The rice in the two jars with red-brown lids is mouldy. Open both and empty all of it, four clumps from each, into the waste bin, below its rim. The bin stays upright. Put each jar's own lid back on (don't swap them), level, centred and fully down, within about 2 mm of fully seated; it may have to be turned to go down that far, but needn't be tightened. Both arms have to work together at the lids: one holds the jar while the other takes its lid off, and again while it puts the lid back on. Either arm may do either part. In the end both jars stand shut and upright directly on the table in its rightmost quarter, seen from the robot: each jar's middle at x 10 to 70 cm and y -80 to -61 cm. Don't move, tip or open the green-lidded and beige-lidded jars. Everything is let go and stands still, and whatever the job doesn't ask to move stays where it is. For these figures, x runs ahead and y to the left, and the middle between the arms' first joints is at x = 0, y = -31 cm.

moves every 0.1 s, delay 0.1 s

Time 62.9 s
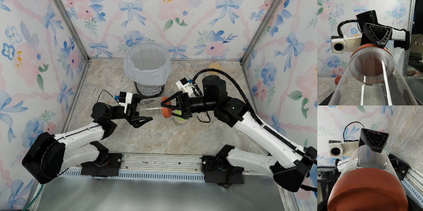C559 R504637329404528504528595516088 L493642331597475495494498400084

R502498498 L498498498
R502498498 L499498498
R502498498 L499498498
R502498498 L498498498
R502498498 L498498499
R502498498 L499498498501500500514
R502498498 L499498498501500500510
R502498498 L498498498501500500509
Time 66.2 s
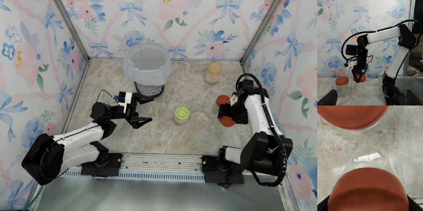C559 R586689342495600507596506472088 L492641331597475495495499400092

R505522484491497497490
R502521482490497498490
R501516483491498499490
R502513485491498499490
R501512485492498499490
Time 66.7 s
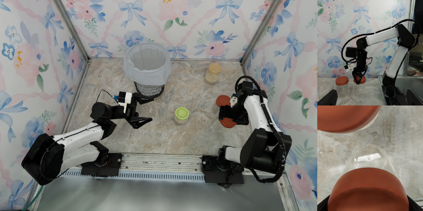C559 R588693342498600506596504474088 L492641331597475495495499400092

R501512484491499499490
R501512484491499499490
R501511484491499499490
R501509485492499499490
R501506489494499499490
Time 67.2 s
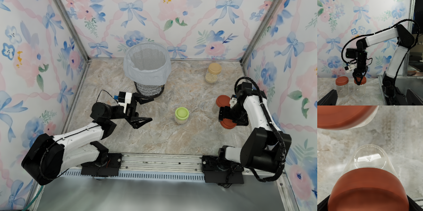C559 R588695340499600503597502474088 L492641331597475495495499400092

R500503493496499500490
R500501496
R499500498
hold
hold
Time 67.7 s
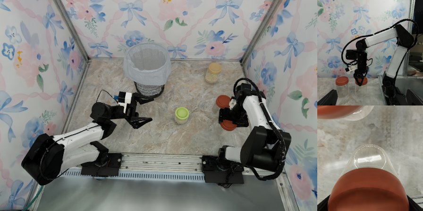C559 R588696338499600500597501475088 L492641331597475495495499400092

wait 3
R500500499500501500514
R500500499500501500506
R500500499500500500506
hold
R500500503
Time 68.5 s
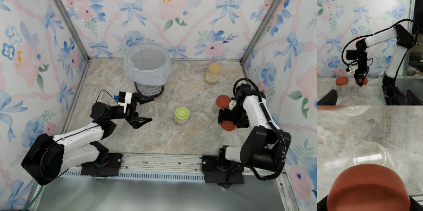C559 R588696337499600498597501475093 L492641331597475495495499400092

R501500504
R499495498500501500500
R498491492498500500500
R497479487
R496468485
R497460486506500499500
R497459485509501498500
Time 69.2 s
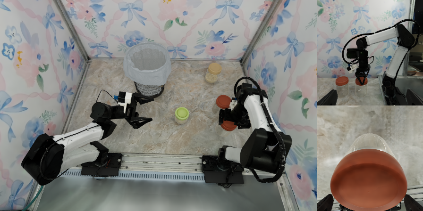C559 R587691334498600496597501475093 L492641331597475495495499400092

R496469485509500498500
R497478487509500498500
R498489492505500499500
R499494496503500499500
R500497499
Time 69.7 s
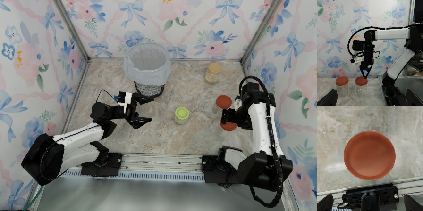C559 R586681330501600506597501475093 L492641331597475495495499400092

R500497501
R500497501
R500497502
R501497502
R501497502
R501497502
R500497502
R500498501
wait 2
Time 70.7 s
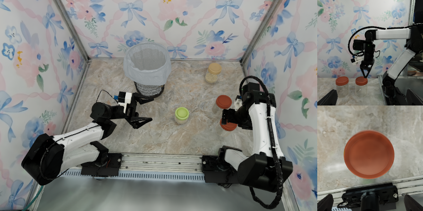C559 R586681330501600507597501475093 L492641331597475495495499400092

hold
hold
hold
hold
hold
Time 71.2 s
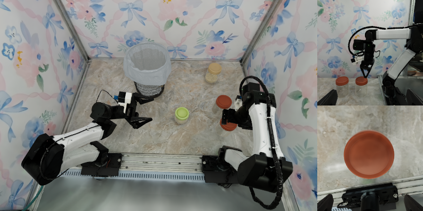C559 R586681330501600507597501475093 L492641331597475495495499400092

hold
hold
hold
hold
hold
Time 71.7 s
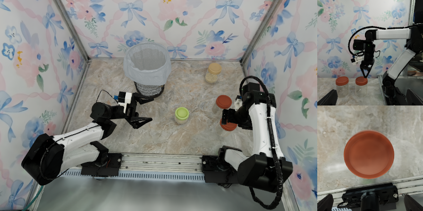C559 R586681330501600507597501475093 L492641331597475495495499400092

hold
hold
